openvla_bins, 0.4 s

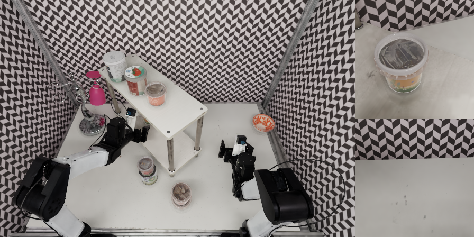R 252 110 890, 3 -64 77, 100 2 -2, 90. L -182 31 916, 31 -38 87, 94 26 -22, 89. Camera 883, -1 -64 -77

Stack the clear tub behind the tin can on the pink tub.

128 128 128 128 128 128 255 127 124 135 126 126 127 255
